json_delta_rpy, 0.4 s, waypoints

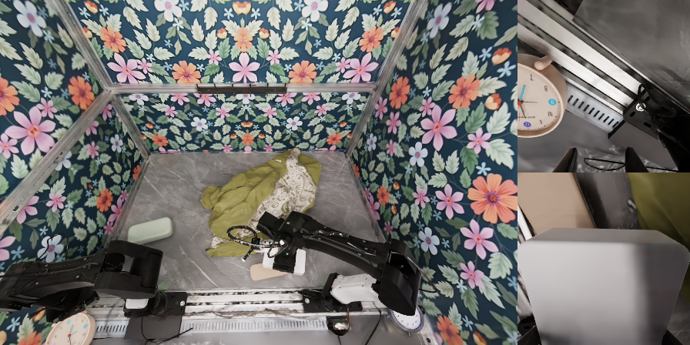R 119 -139 97, 1 0 -100, 98 -22 1, 80. L -10 460 123, 0 0 -100, 58 -81 0, 34. Camera -121 -42 857, 64 -2 -77, -2 -100 0

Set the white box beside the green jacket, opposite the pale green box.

{"right": {"position": {"x": 103.0, "y": -125.0, "z": 2.7}, "rotation": {"roll": -0.3, "pitch": 1.3, "yaw": -0.7}, "grip": 0.42}, "left": {"position": {"x": 0.2, "y": 0.1, "z": 0.0}, "rotation": {"roll": 0.0, "pitch": -0.1, "yaw": 0.0}, "grip": 0.36}}
